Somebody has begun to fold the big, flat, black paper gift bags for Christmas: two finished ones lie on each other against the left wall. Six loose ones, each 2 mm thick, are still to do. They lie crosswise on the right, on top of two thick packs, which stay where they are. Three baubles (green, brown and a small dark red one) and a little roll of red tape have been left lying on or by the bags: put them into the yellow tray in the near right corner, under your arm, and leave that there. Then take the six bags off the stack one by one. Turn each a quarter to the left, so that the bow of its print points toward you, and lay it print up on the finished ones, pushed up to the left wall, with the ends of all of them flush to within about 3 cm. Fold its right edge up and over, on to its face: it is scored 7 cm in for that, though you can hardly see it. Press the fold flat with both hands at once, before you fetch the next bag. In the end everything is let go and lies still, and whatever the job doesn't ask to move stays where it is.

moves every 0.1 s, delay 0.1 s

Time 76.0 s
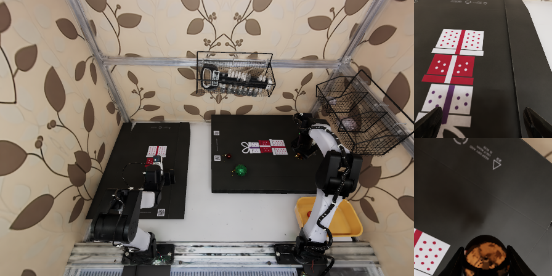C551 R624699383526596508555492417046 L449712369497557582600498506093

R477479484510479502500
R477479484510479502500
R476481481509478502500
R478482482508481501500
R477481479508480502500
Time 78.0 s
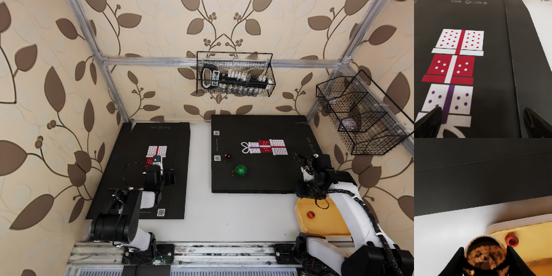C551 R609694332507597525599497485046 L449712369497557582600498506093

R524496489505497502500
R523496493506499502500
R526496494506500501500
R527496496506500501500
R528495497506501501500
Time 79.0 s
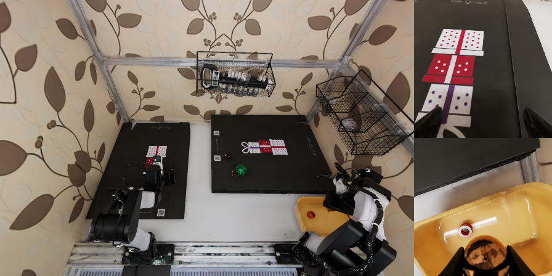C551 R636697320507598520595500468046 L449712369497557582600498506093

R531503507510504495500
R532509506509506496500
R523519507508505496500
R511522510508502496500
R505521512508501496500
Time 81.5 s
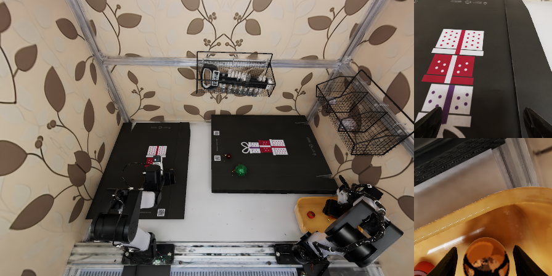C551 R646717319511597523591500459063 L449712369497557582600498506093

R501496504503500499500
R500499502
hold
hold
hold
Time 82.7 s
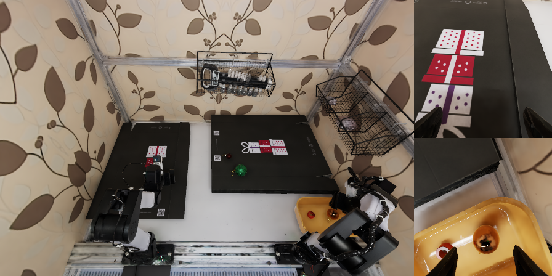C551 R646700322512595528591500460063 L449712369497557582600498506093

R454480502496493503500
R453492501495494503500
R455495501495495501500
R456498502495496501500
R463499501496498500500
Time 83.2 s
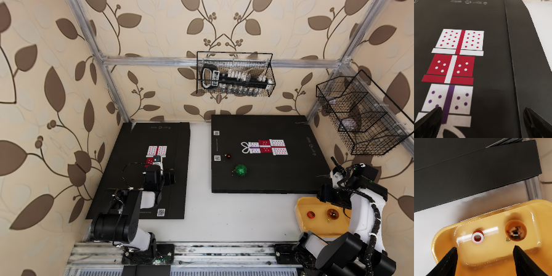C551 R628691327507595530596501473063 L449712369497557582600498506093

R466498502496498500500
R466497503497498499500
R472498503497498498500
R472496506498497498500
R472496509498496497500
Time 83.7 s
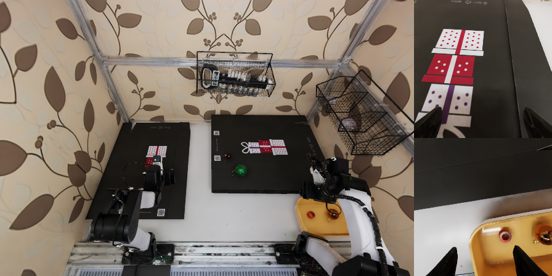C551 R611690330503595530599502484063 L449712369497557582600498506093

R473495511499495497500
R473494515500494497500
R473492520501493497500
R469491525502490497500
R479491522503494497500
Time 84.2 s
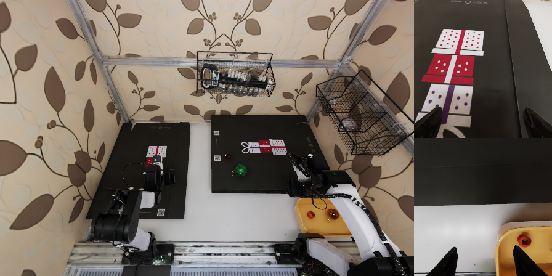C551 R597690333498596527600502499063 L449712369497557582600498506093

R479491524503493497496
R477492527503491497500
R470492532503487497500
R479494526503490498500
R479493528503489498500
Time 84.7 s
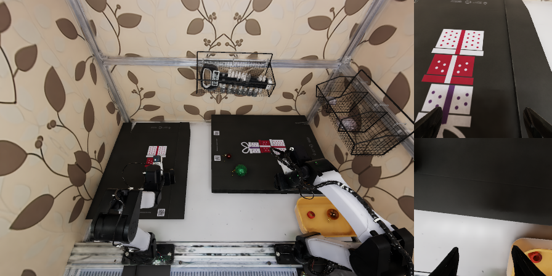C551 R585690341495596526599502513059 L449712369497557582600498506093

R476493531503487498500
R469494536503484498500
R466496537503482498500
R466496536503482499500
R466495536503481499500
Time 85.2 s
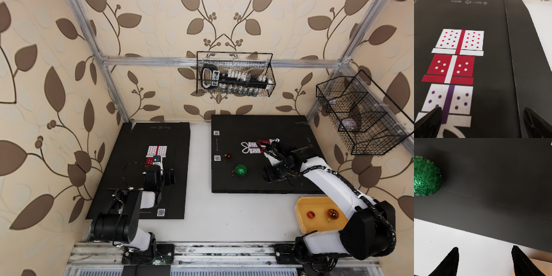C551 R575689351492596525596501528059 L449712369497557582600498506093

R465495536503481499500
R464496536502480499500
R464497535502481499500
R465498534502480499500
R465499532501480499500
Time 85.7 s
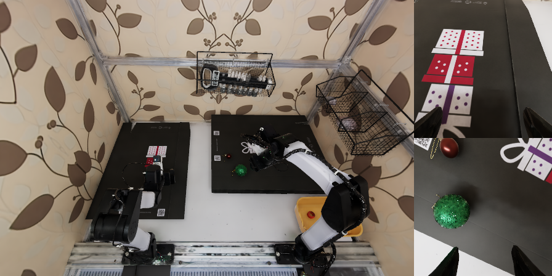C551 R562689365486596524588501547059 L449712369497557582600498506093

R466500530500480498500
R466501529500480498500
R467503527499480498500
R472504522499482498500
R474509518499483498500
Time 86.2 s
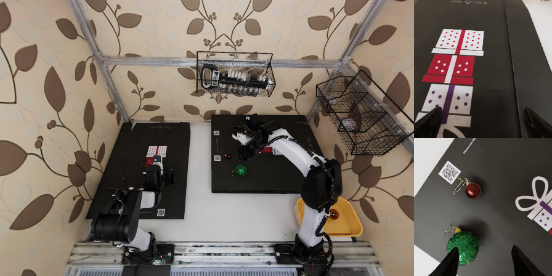C551 R548688379480595523576501565059 L449712369497557582600498506093

R478513513499484498500
R480515512498485498500
R482515511498487498500
R485512508499489498500
R488511504499491498500
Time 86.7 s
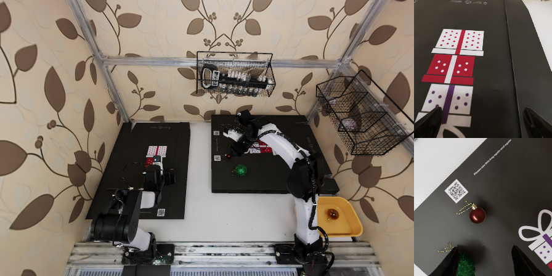C551 R541692386476595520566501575059 L449712369497557582600498506093

R490511502499492498500
R491511503499493498500
R492513504499493498500
R491513504499493498500
R491512503499493498500
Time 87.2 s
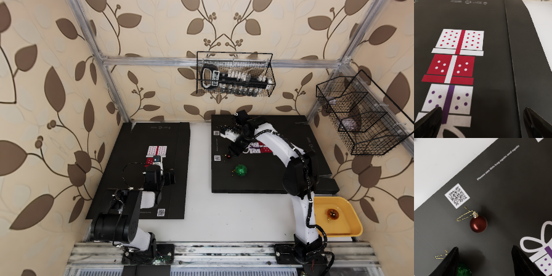C551 R538694387476595518562501579059 L449712369497557582600498506093

R492510502499494499500
R494508500499495499500
R495506500499496499500
R496506500499497499500
R496506500499497498500
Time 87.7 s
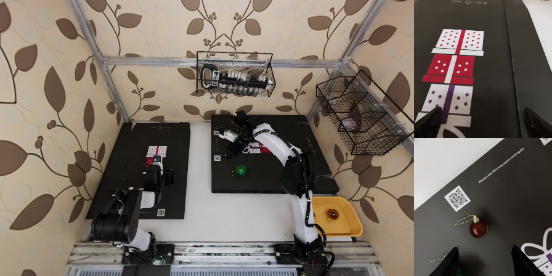C551 R537696388475595517559501580059 L449712369497557582600498506093

R496506500499497498500
R496506499499497498500
R498504498
hold
hold
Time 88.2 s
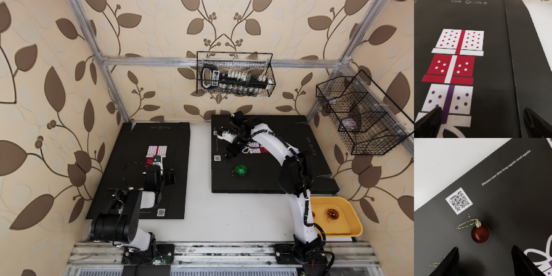C551 R536697388476596516557501582059 L449712369497557582600498506093

hold
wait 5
R497508502
R495514503501501501500
R492518503
R494516502
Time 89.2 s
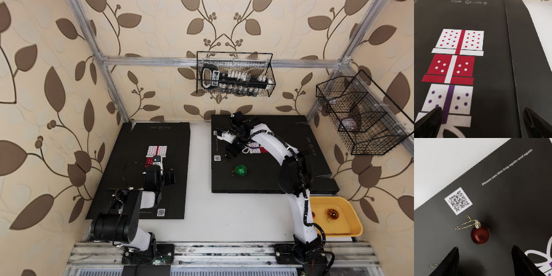C551 R535699388476596516557500582059 L449712369497557582600498506093

R495514502
R497514502
R498515501
R498515500
R497514500499501500500
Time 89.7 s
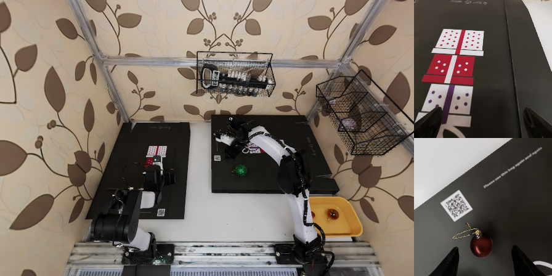C551 R534703389476596516556500583059 L449712369497557582600498506093

R497514500
R497513500
R498509500500501500495
R499506500500502500495
R499506499500502500490
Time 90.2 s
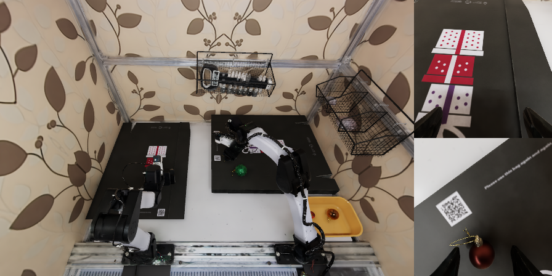C551 R534706389476596516556500583056 L449712369497557582600498506093

R500506499499502500490
R500506498499501500490
R500504499499501501490
R500503499500501501490
R499501500500501501490
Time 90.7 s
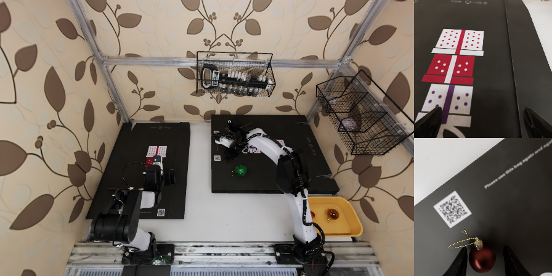C551 R534707389477596515557500582038 L449712369497557582600498506093

R499499500500500501490
R499496501501500501490
R499496501501500501490
R499496501501500501490
R499496500500500500495
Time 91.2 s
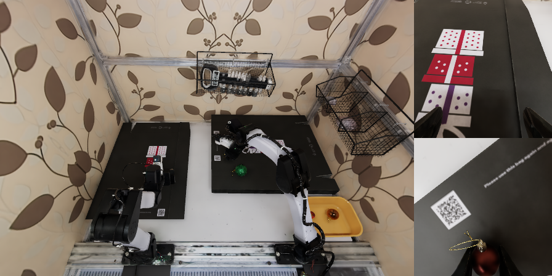C551 R534708389477596516557501582027 L449712369497557582600498506093

R499497500500500500495
R499496500500500500495
R499497500500499500505
R499496500
R499498500
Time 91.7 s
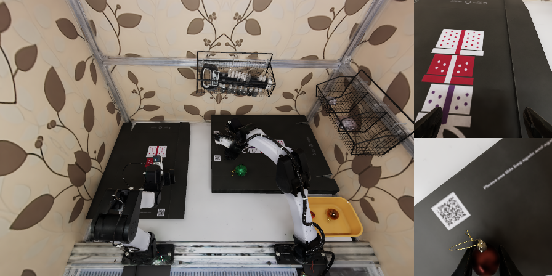C551 R534708389476596516557500582027 L449712369497557582600498506093

hold
hold
hold
hold
R505492494497503499500
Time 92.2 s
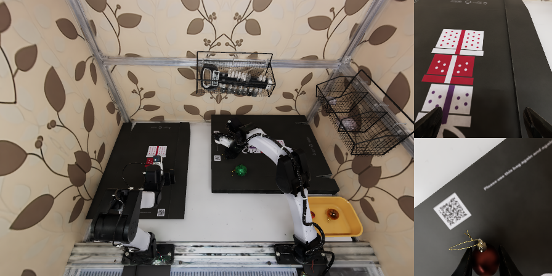C551 R533707389476596516557500582027 L449712369497557582600498506093

R510483489495505497500
R510462493498511499500
R509444499502517501500
R517441494505521502500
R526441486506523502500
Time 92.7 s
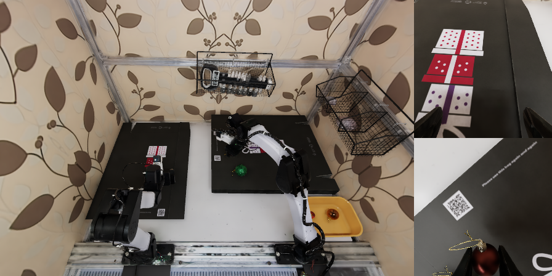C551 R534699388478596516564502577027 L449712369497557582600498506093

R535457474504522500500
R540475471502521499500
R535492478501517499500
R533499481501517499500
R534498483503517499500
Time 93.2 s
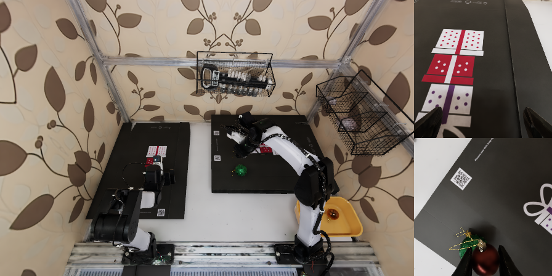C551 R544687376481596520578502563027 L449712369497557582600498506093

R538495480503518500500
R539490479505518500500
R539490479505518500500
R539493477505518500500
R531496484504514499500
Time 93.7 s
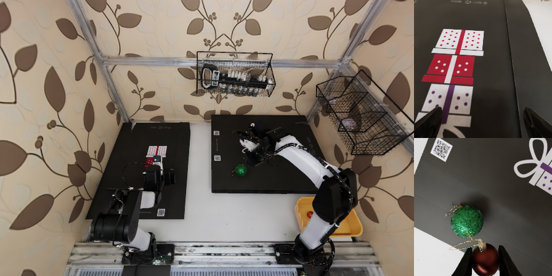C551 R557687365486597522588502548027 L449712369497557582600498506093

R532497484503514499500
R533497482503515499500
R539499474502517499500
R532497480503514499500
R532497480503514498500
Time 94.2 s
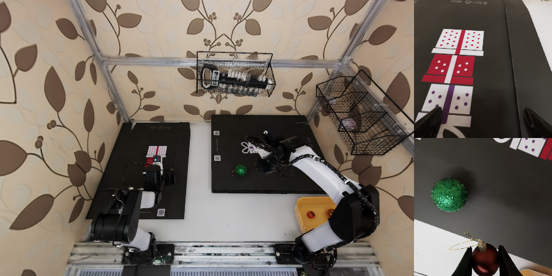C551 R568686356489597524594502535027 L449712369497557582600498506093

R534500477502514498500
R540503471501516497500
R532501478501513498500
R532500478501514498500
R534503476501515498500
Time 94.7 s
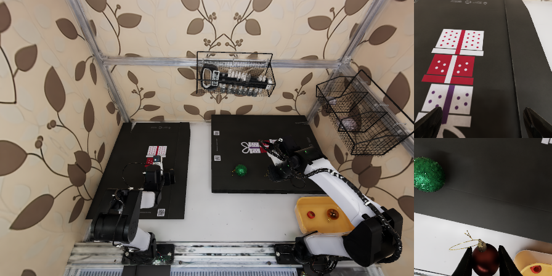C551 R578685347492596527598502522027 L449712369497557582600498506093

R541505469500517497500
R544504468501518497500
R544505469500519497500
R541506473500518497500
R541509474499519497500
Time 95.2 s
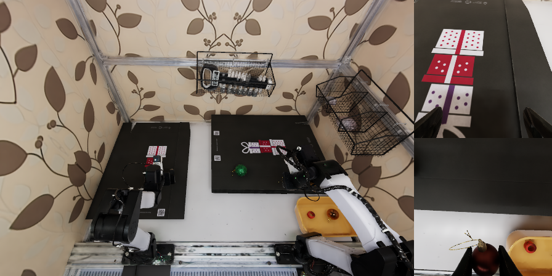C551 R591685337498596529600502502027 L449712369497557582600498506093

R542510474500519497500
R537510477499517497500
R537510478500517497500
R539511478500517497500
R534511481499515497500
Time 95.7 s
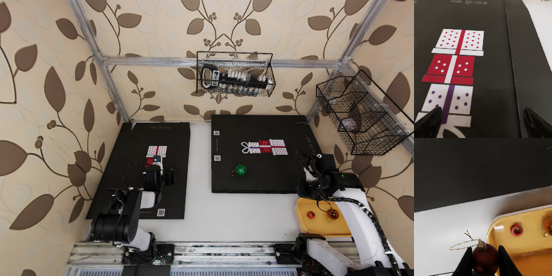C551 R606687329505596529597502478027 L449712369497557582600498506093

R533511481499515498500
R535512482499516498500
R531512483500514498500
R531511484501514498500
R533511486502515498500
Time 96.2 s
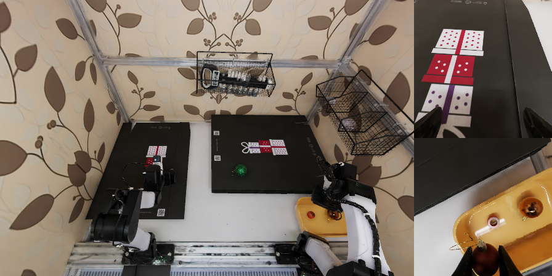C551 R619690322512596525589500454027 L449712369497557582600498506093

R530510488501514498500
R531514488501516497500
R533517488501518497500
R530529488501522498500
R524536492501523497500
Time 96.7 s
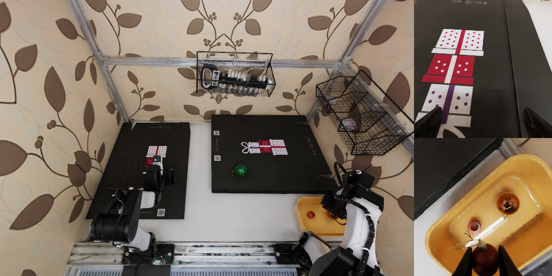C551 R631694316518596521576500435027 L449712369497557582600498506093

R515539497502519497500
R512535500502517496500
R512528502503514495500
R511522503502511494500
R510514502502508495500
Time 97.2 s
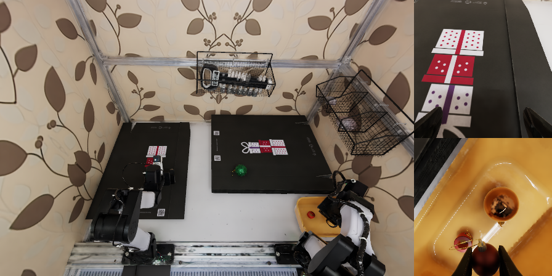C551 R633708314519597517563501422027 L449712369497557582600498506093

R509512501501506495500
R508512499501505496500
R506514496500504497500
R504514496499503497500
R504512496499503497500
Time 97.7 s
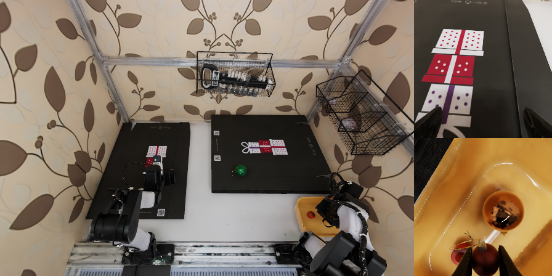C551 R633712315521596518560501420027 L449712369497557582600498506093

R504512496499503497500
R504510496499503497500
R504509496499503497500
R504507496499503497500
R504507496499503497500
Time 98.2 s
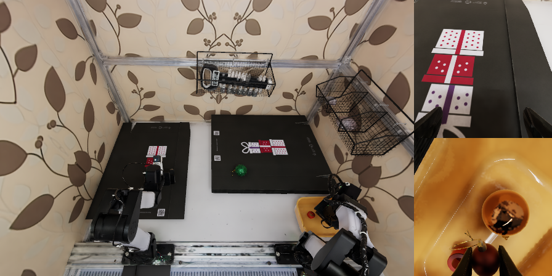C551 R634715315521596517559501420027 L449712369497557582600498506093

R503506495499502497518
R503506495499502497518
R503505495499502498511
R503504496499502497500
R503503496499502498500
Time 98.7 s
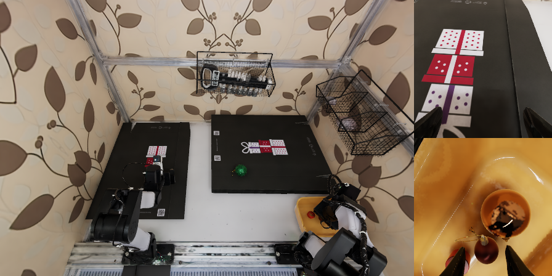C551 R634716315522596517559501419044 L449712369497557582600498506093

R503501497
R503500499
hold
hold
hold
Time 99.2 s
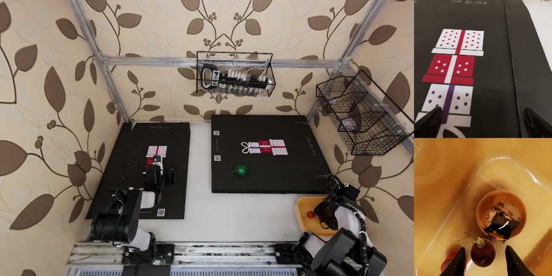C551 R634716314524596516558499419044 L449712369497557582600498506093

hold
R494494494498500503500
R488487488495500505500
R490467492496497504500
R495449500498493502500
R498445504500489501500
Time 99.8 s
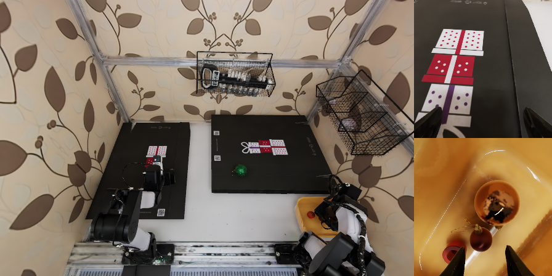C551 R633711313522596514558499419044 L449712369497557582600498506093

R496451501500485501500
R483467501498481503506
R472475505498478503506
R462482512498475503506
R457485518499473503500
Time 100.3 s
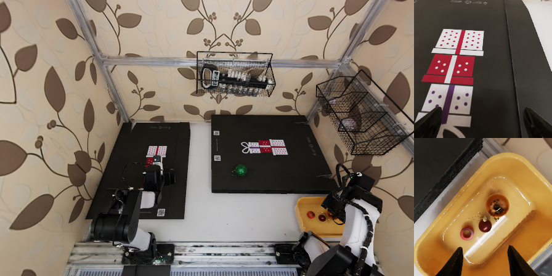C551 R632695316523595520571498430050 L449712369497557582600498506093

R456487519499474502505
R457487519500475502500
R471489513500484502500
R472489513501486502500
R469489516500484501500
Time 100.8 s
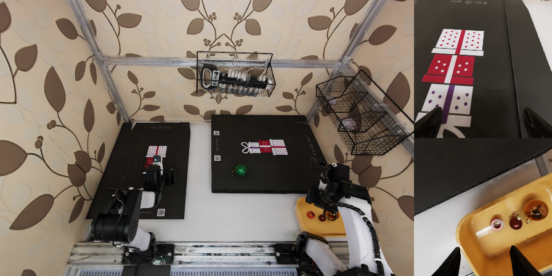C551 R616691323514595526591498458055 L449712369497557582600498506093

R472491514500485501500
R472490516500485501506
R470490517500485501506
R472491517501486501500
R470491519501485501500
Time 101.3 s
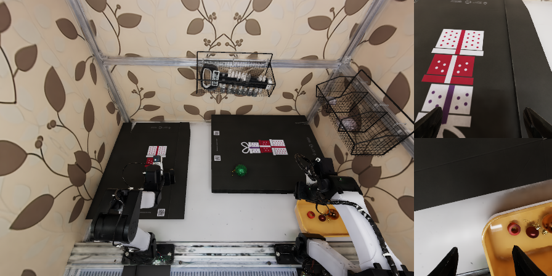C551 R604690329507596528598499480061 L449712369497557582600498506093

R468491521502484500500
R469490522502484501500
R468491524502484501507
R467491526502484501507
R466492524502484501500
